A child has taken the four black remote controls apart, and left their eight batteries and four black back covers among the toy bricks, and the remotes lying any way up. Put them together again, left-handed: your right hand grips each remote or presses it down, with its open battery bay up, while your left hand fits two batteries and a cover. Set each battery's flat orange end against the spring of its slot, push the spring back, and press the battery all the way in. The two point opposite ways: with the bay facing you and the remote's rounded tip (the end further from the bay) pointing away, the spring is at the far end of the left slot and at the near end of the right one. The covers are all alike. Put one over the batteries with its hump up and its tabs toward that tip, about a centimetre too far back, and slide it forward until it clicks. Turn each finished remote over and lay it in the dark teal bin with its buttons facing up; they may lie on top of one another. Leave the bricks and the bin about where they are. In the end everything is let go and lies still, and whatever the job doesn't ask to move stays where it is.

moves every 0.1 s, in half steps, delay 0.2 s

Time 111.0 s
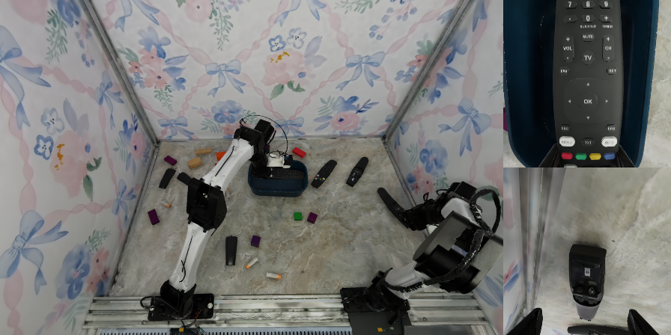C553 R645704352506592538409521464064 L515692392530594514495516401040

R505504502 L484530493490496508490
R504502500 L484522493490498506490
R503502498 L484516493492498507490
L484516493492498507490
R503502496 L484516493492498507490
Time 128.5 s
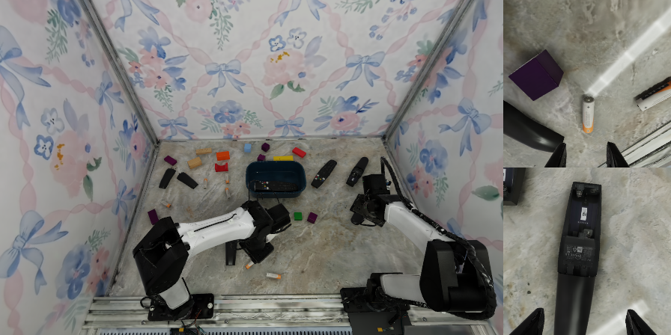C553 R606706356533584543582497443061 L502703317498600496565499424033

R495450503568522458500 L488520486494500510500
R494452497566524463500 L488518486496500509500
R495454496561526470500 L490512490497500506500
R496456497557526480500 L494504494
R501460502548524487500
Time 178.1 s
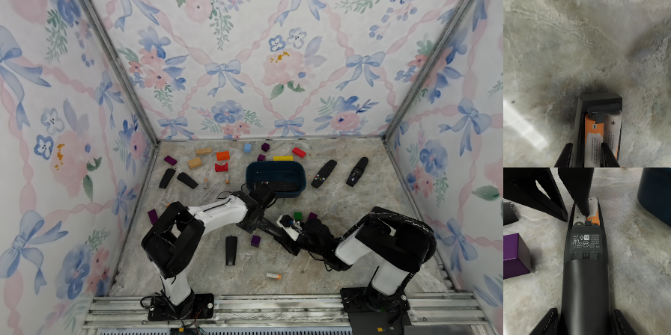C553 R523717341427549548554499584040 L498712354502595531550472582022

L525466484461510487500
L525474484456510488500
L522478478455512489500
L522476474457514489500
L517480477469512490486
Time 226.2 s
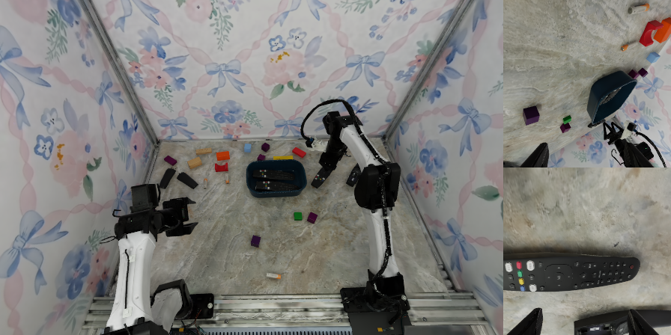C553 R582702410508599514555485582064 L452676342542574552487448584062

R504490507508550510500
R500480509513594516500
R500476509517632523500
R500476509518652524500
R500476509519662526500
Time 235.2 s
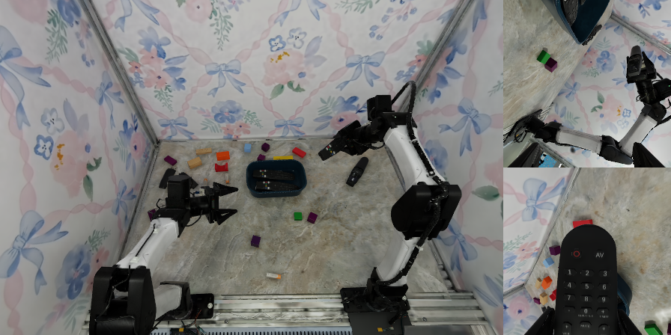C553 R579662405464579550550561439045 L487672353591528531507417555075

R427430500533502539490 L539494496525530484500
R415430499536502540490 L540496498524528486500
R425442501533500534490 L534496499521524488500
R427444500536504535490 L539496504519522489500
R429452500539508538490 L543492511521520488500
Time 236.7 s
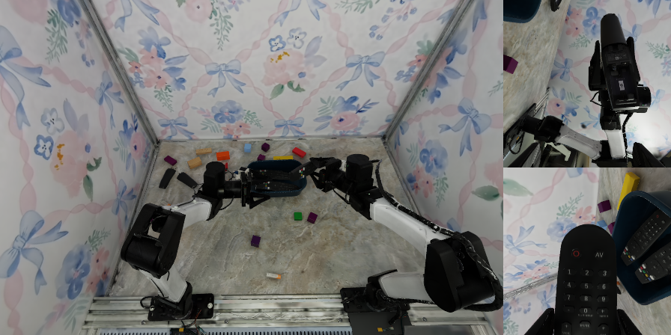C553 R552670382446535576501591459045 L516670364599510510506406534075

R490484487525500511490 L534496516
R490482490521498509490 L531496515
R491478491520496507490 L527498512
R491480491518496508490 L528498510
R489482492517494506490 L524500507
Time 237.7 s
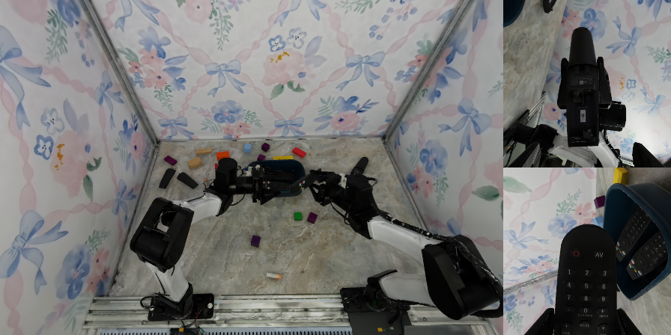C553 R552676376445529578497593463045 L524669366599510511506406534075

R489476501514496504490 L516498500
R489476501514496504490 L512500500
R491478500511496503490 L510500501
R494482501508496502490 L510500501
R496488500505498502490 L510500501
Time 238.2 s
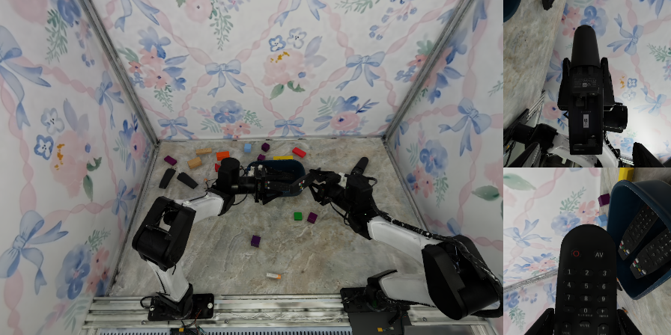C553 R551675376444526579496594466045 L526669366599510509506406535075

R497494499 L510500501
L505500502
hold
hold
hold
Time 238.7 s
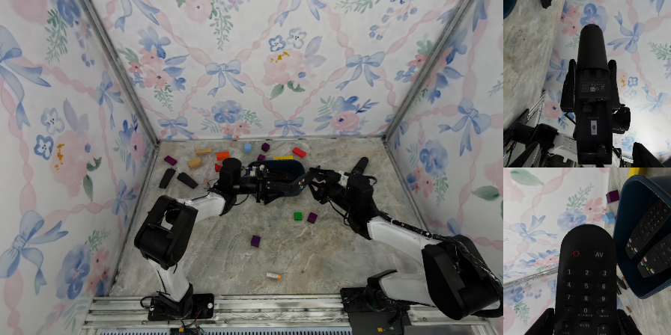C553 R550673376443523579495595469045 L527669365599509508506406533075

hold
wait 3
L518502508499494503500
L535502517499488503500
L547500515497486504500
L545504511496488505500
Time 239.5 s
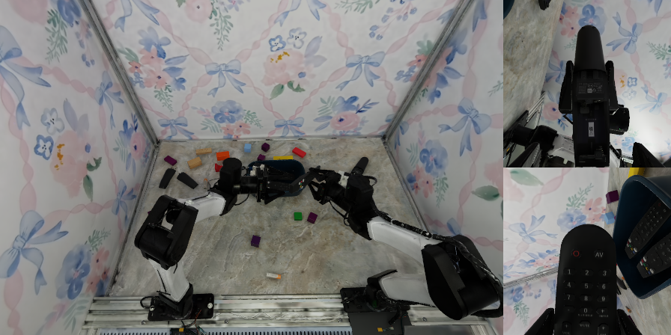C553 R550673376443523579495595469045 L529668366599509510505406532075

L534504511496490505500
L525506509496492505500
L518508504493496504500
L517508497493498504500
L516508496493502504500
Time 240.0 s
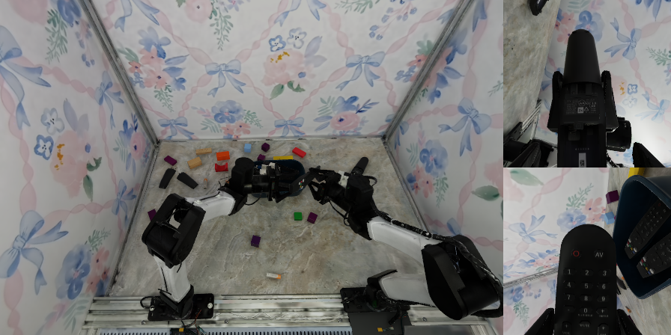C553 R550673376443523579495595469045 L538667367599510514505405531075

L516506496493502504500
L516506496495502503500
L513508495495502503500
L509508495495502503500
L503508498495500503500
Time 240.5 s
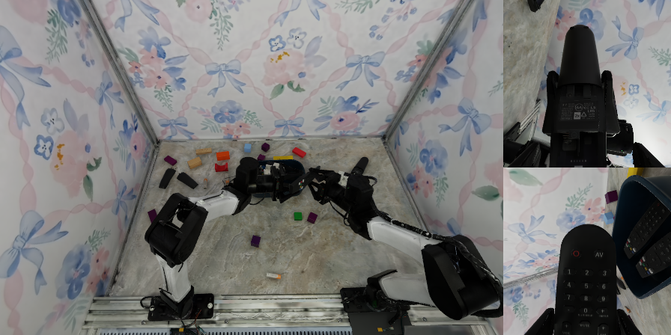C553 R550673376443523579495595469045 L541667366599510513505405532075

L500508500495500503460
L500508500495500503460
L499506498495500503460
R498504501 L500500500498500501460
R498504501 L500500500498500501460
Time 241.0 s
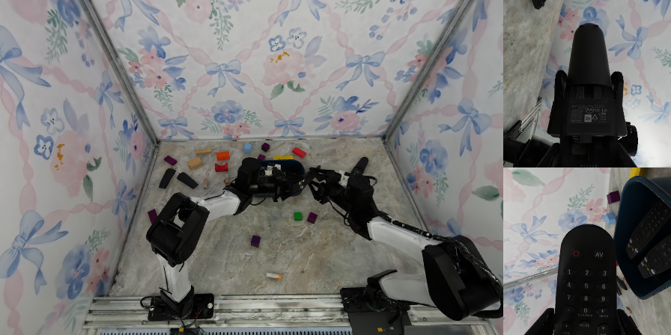C553 R550672376443522579495595470045 L541668366599511512507406534042

R498504501 L500500500498500501460
R498504501
hold
hold
hold
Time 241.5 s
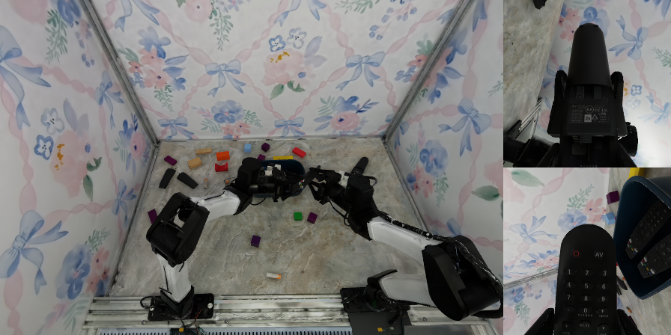C553 R550673376443523579495595469045 L541668366599512512507406534042

R498502501502498499526
R498502501502498499526
R498500501502498499523
L500494500
R504500503 L500490500
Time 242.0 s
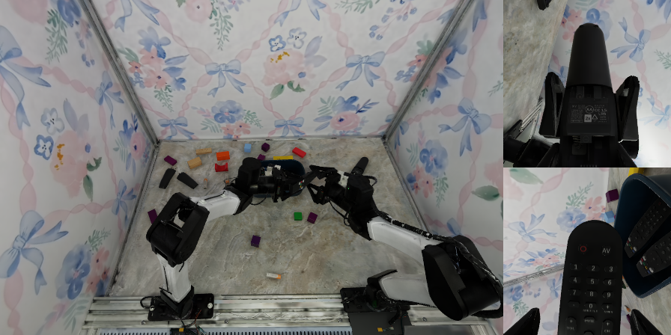C553 R550673376442523578496595469069 L541669366598513512508407536042

R504498503 L500490500
R504498503 L500490500
R509496491499500503500 L500490500
R511496478498496501500 L500492500
R521494459492492502500 L496498497511502503490
R528496443488488502500 L491506496518502508490
R533504445474486503500 L485514494530504517490
R532516450463482503500 L479520491537506525490
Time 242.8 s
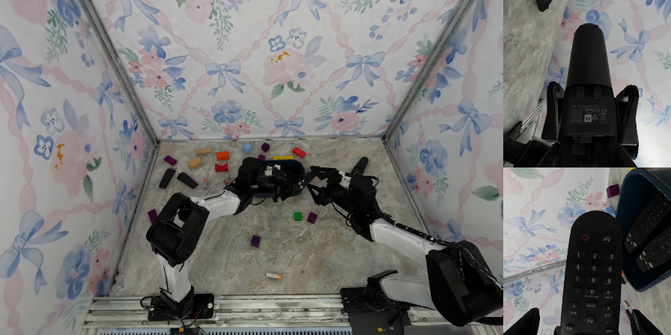C553 R552670372440521577495595470069 L541669366598513513509406533042

R536530462449480503500 L475520489543510529490
R538522470446480505500 L471514489549510530490
R541516475446482505500 L466514492551514531490
R542522477446482505500 L466520492551514531490
R542530477443484504500 L465524490550518532490
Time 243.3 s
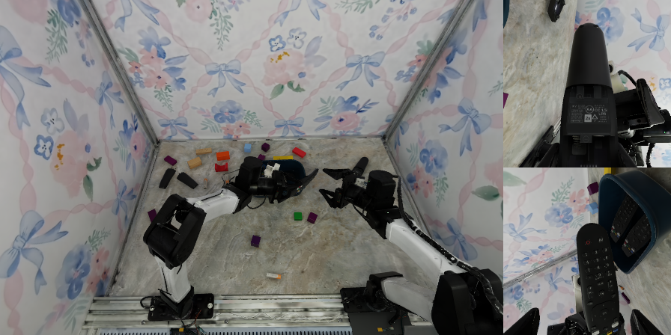C553 R561670369435534568495588452069 L539673365597524511523403512042

R541532475443484504500 L464526488547520531490
R539528471446484505500 L463526486547524531490
R539524471448484506500 L463522486548526528490
R537522468455486505500 L462522485547528527490
R534520467459488504500 L462522482545530528490
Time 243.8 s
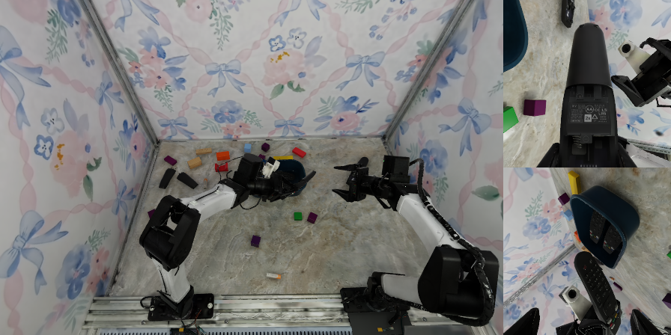C553 R573672372432552551497568427069 L535678364592538508539411478042

R534518467470492503500 L462524482544532526490
R537516472477494499500 L462524482543536524490
R522510474484494500500 L460528481540538523490
R508504477488494502500 L459534479538540523490
R496500477490496503500 L461540476533542523490
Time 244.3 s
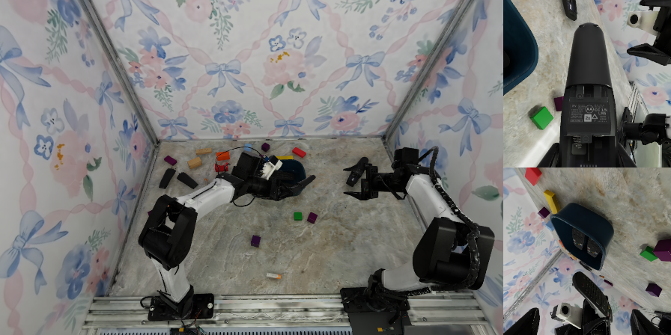C553 R583676371432560542500557418069 L530680363587548503542427446042

R494498481491498505500 L462548473531544522490
R496498484491498505500 L461552471527546519490
R496498484491500505500 L458554470526546518490
R495496487493500504500 L460550470524548514490
R498496492 L461544467523550512490
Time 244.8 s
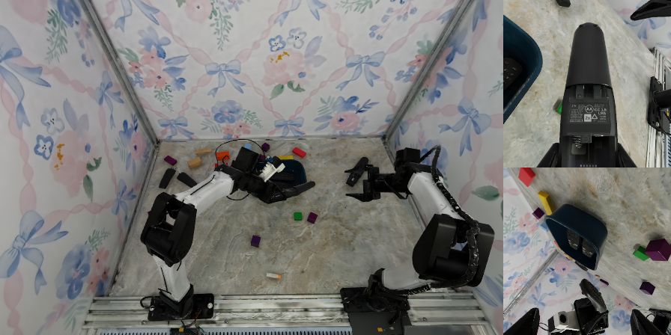C553 R582676369431561539502555417069 L526683362582557497533449421042

R498496497 L463542466521552509490
R499496498 L462540464519552505490
L461540462517552502490
L462538460514554501490
L463534459512554498490
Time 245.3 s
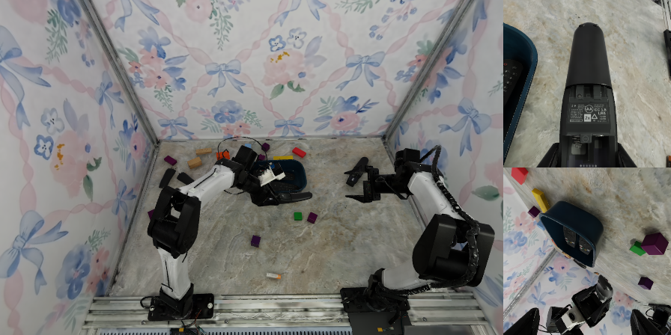C553 R582676368430561537501553415069 L522688361576563488513467406042

L464530456510556494490
L462530452509554491490
L462528452507554487490
L459530452505554484490
L459530452504554482490
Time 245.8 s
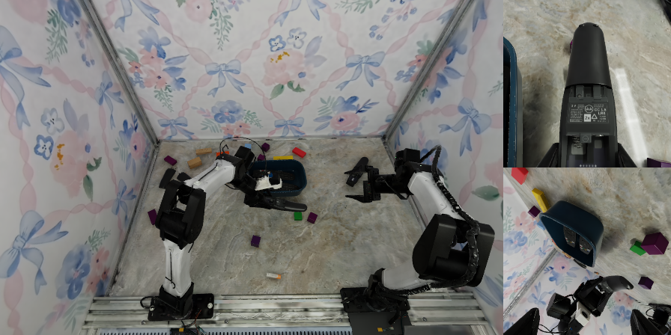C553 R582676368430561537501553415069 L516695360571567477479488403042

L450540448503552480490
L444546444502550478490
L456532446493536483490
L466534448486524487490
L474534448481514490490
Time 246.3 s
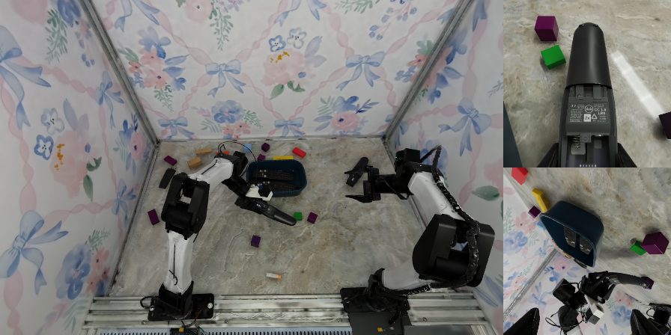C553 R582676368430561537501553415069 L509703359567566467453505412042

L478528448476508493490
L482528451475502496490
L487524457473500497490
L490524457473498497490
L492524461473498497490
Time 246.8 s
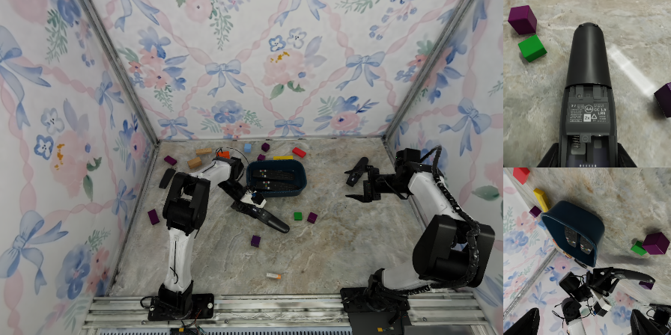C553 R582676368430561538501554416069 L506709358566566464445510417042

L491526459471498498490
L491524459471498498490
L490518457471496498490
L490516457472496499490
L491514459472496499490
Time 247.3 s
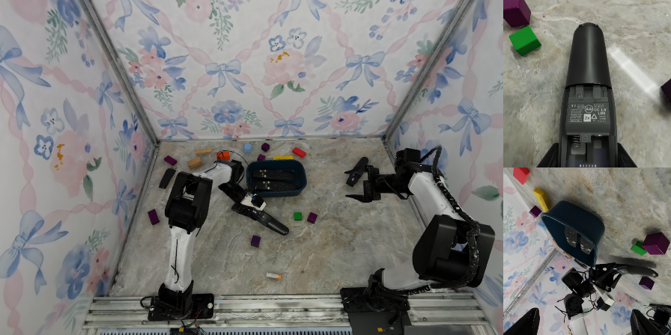C553 R582676368430561538501554416069 L506713358566566464444511418042

L490516462470496500490
L491516459470496500490
L490512457469496501490
L488508458471498502490
L489508460471498502490
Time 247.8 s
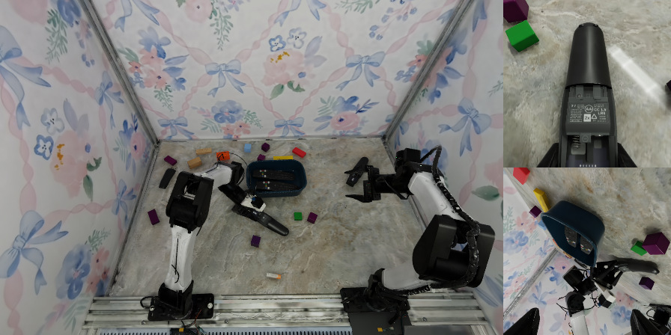C553 R582676368430561538501554416069 L506715358567565464444511418042

L489508460471498502490
L489508460471498502490
L489506460474498503490
L489504463478500505490
L489502467483500507490
L491502475487500505490
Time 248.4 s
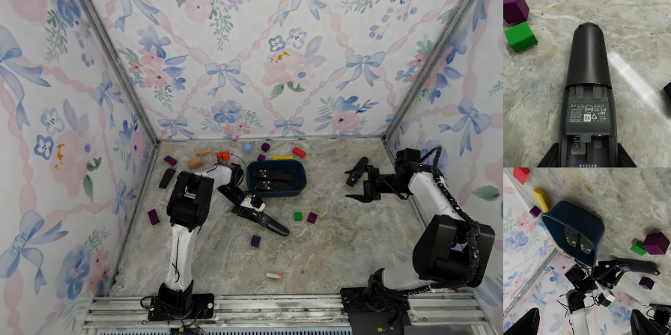C553 R582676368430561538501554416069 L506716356568561461446507416042

L493502483493502504490
L495500491
hold
hold
hold
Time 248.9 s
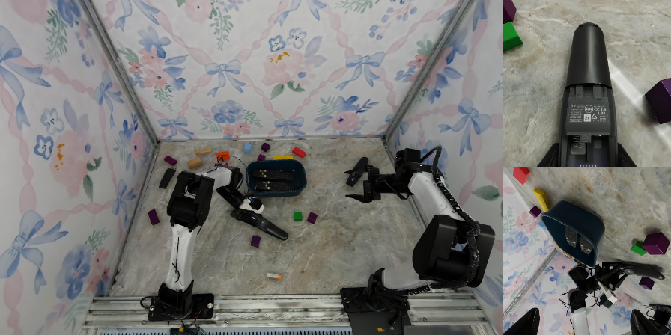C553 R582676368430561538501554416069 L505716353567560457445501416042

hold
R484510493509496495500 L501500502501500502522
R468520484519492489500 L501500502501500502522
R449528474528490484500 L493490504502500503520
R437530473537488480500 L486480508
R446524484537492480500 L484474509502500503500
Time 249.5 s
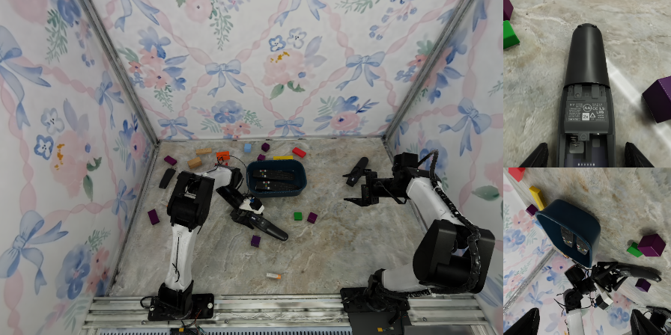C553 R579679365430561538504556417069 L504716353566561456445500417063

R448524492538494479500 L471452518504494507500
R448522497539494480500 L461432529507486512500
R448520497538496481500 L457424531509484516500
R448518497539496483500 L450410533511478519492
R444514499543498483500 L447408532510474522492
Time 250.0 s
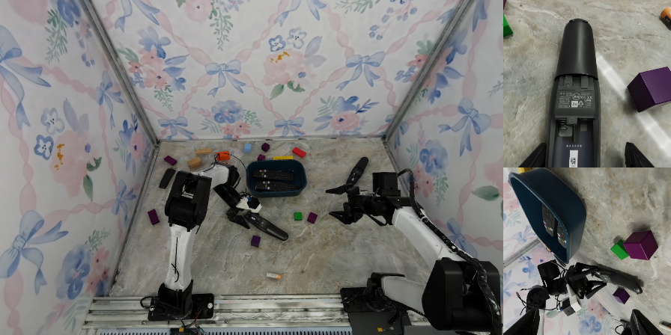C553 R565686355432560542519569431069 L500713353563563455447494416063

R447512500542498486500 L446416526507472521495
R444508499542498488495 L441424526505472522495
R443504500541498491495 L437432526504472523495
R435502495542496493500 L432434526505472525500
R457492505532502496500 L451446518506478519500
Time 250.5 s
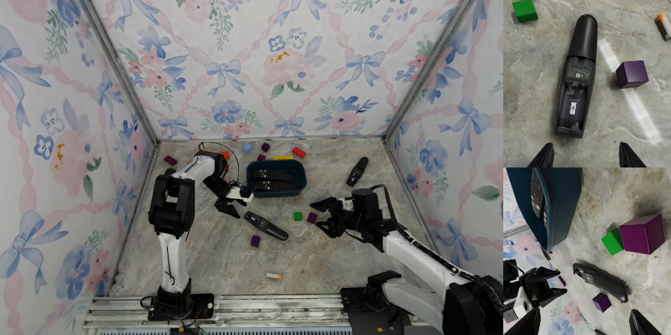C553 R551694347433558546534579449065 L488700357559574466462488408051

R458492507530504500500 L450450517506478519494
R450494505529504502500 L446450518508478518494
R433506487528500501500 L434448525507474521500
R446506493522502502500 L443452525510478517500
R455502505518504504500 L436454524509476520495
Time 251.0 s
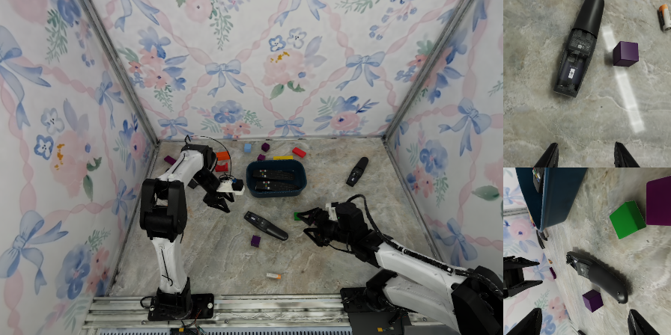C553 R541698341431555548540583462065 L479695359553580471474483405046

R456500508514504508500 L428456522509476525495
R455508502509502509500 L421458526509474525500
R470500503534484490500 L413458528510472526494
R484488513561470473500 L410462527511470528494
R490478519575462465500 L418466525510472526500
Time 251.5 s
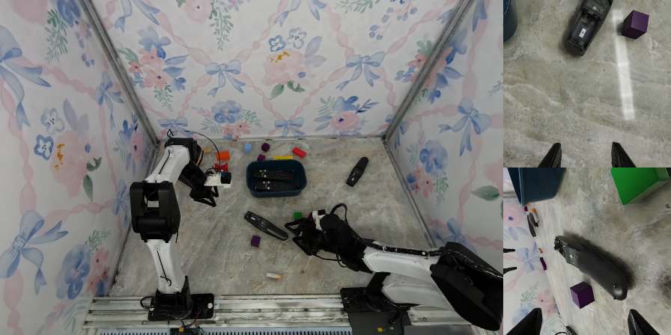C553 R532705335429555545545584468065 L464691363544587478492480402039

R493482516583454456500 L413470525511472528495
R492484514591448449500 L411472529511470528495
R492484514587450451500 L415476529513472527500
R492484514589448450500 L413482528511472528500
R491482512593446448500 L409490530509472529500
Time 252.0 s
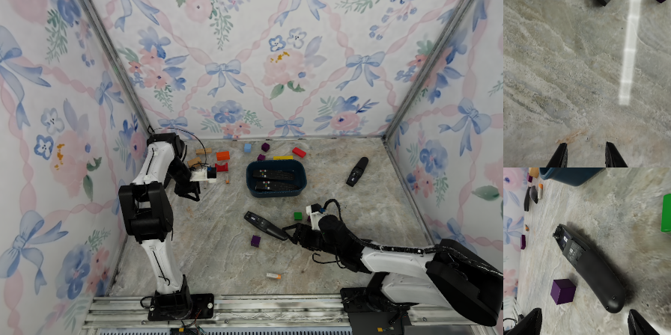C553 R532704336429553547565575513065 L449689366533593484510480402031

R491482512589448450500 L413494532509472529500
R489482513586448452500 L408504533508472527500
R489480513584450453500 L407516534507474526500
R489480513584450453500 L402522538508476527500
R489480513569460464500 L418516539511480524500
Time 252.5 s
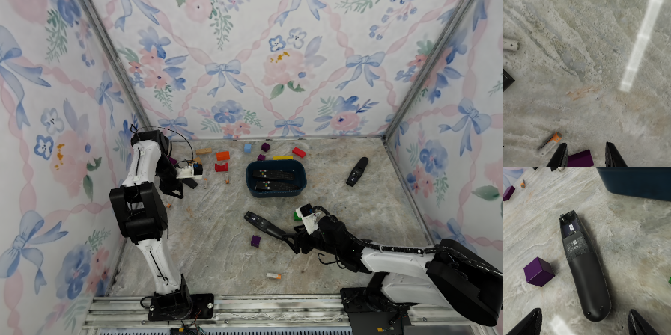C553 R532705336429552547568536564065 L434689368520597489528483405031

R484484513549474477500 L419520540512484521500
R480490513531486490500 L418526541513488520500
R477492515521494497500 L412530544513488520500
R477492517516498500500 L424526540514490517500
R479490516514500504500 L437524539514494513500
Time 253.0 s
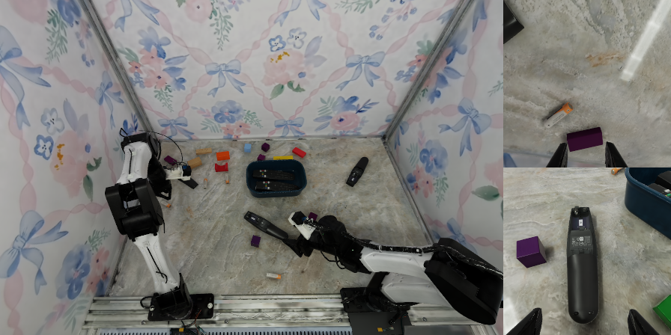C553 R531706336429553547556502583065 L418696370510599488540485410031

R479488516512502505500 L451522539514496508500
R481490515510502506500 L457522538515498506500
R482490512507502505500 L462518535515498506500
R481490511507500505500 L472506532512454509500
R481492506506498506500 L479498528508408514500
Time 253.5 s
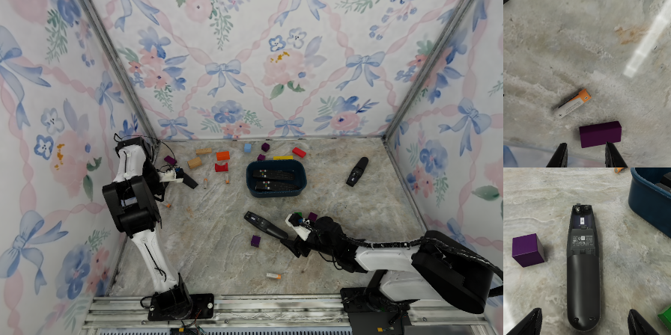C553 R530708337429552547555500583065 L411702372507599488543486411031

R481490506506498506500 L483496528504370516500
R483488507506498506500 L484498525503348517500
R484486509506498506500 L484496525501336518500
R486488508506498506500 L482496526501332518500
R486488508505500504500 L482496526501328518500
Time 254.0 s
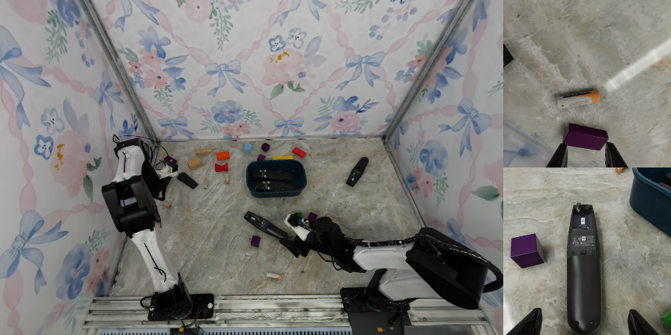C553 R529708337429552547555500584065 L410702373507599489585488448031

R486488508505500504500 L482496526501328518500
R488488507505500504500 L482496526501326518500
R490488508505500504500 L483496523501326518500
R492488507 L481502524503372514500
R494490506 L480508525507418512500
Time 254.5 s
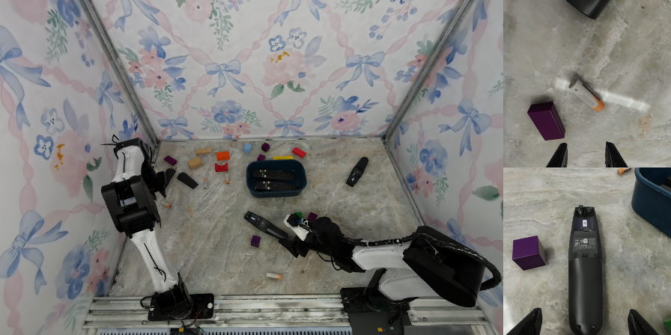C553 R528708337428551547554500584065 L409702373507599488590499543031

R497496504 L479512523509456509500
L481516524511474503500
L486518524512484500500
L486514524512490500500
L488510523510492501500
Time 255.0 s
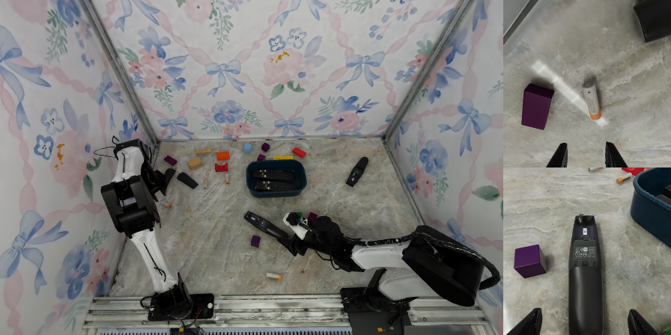C553 R527706338427548548554499584065 L408703373507599489565504576031

L488506523511494503500
L487504521511494503500
L487502521511494503500
L487500521511494503500
L487500518509494504500
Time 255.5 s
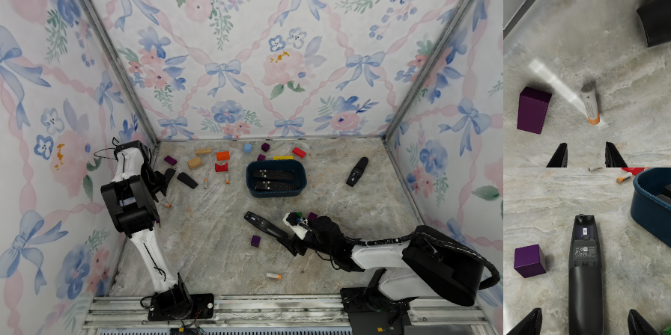C553 R527706338427549548554499584065 L408705374508599490564503577031

L491500512506496503500
L495498507
hold
hold
hold
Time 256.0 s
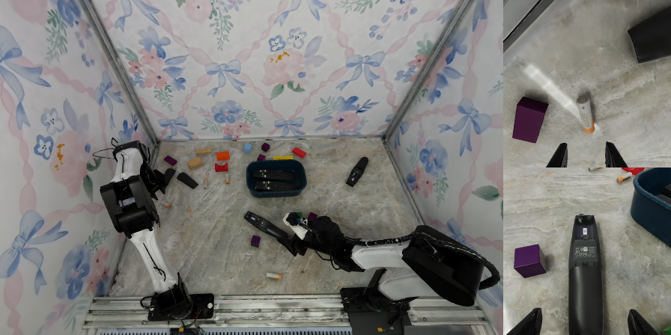C553 R527706338427549548554499584065 L407705376507600494562500579031

hold
R495512503
R489524504500498500500
R484532509
R483522510505496504500
R481504511508496510500
R482494512508496510500
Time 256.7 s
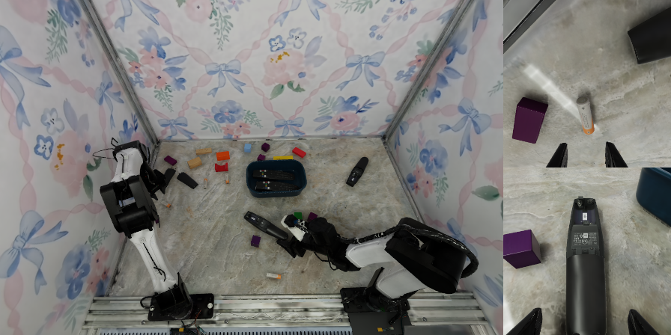C553 R527713338429553546554500584065 L407705376507600494562500579031

R483492511508498510500
R484496509506498506500
R486500508506498506500
R488500511505498504500
R488498511506498506500
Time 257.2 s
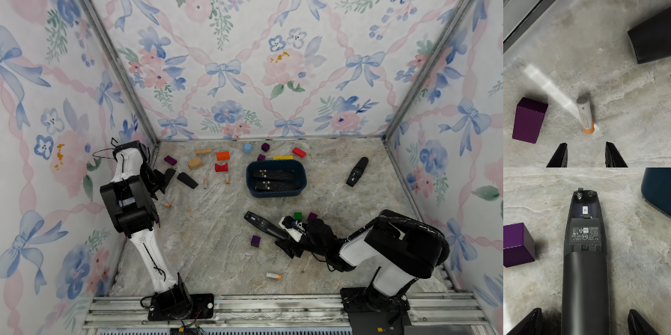C553 R526717339428552546554500584065 L407705376507600494562500579031

R492496507
R494496501
R496496500
R496496500
R498496501
